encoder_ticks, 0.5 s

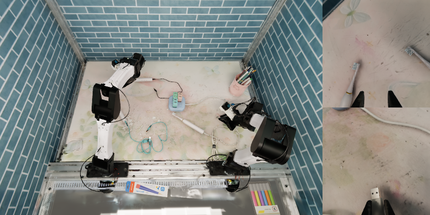R joints -26 84 31 -20 -43 -67, 270 -309 40, 49 52 -70, 74 -67 2, 15. L joints -17 128 112 -67 -37 -59, 466 266 116, 27 55 -79, 73 -65 -21, 30. Camera -157 50 930, 49 -2 -87, -2 -100 1
1748,3004,2402,1820,1561,1281,15,1857,3504,3317,1289,1622,1373,30

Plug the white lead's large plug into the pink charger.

1989,2861,2406,1910,1772,1321,0,1857,3504,3315,1289,1622,1373,30
